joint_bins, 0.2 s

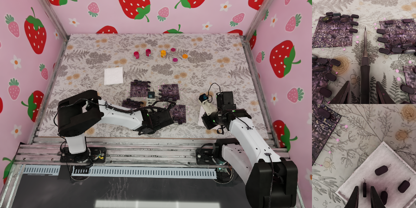R joints 6 49 20 -39 -9 -24, 176 -262 25, 36 20 -91, 49 -87 1, 19. L joints -73 107 56 -19 -46 -64, 221 2 31, 76 0 -65, -1 -100 -1, 40. Camera -168 -40 832, 46 2 -89, 2 -100 -2

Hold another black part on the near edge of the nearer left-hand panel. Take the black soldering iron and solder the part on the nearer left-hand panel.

128 128 128 129 128 128 49 128 131 126 133 128 128 104
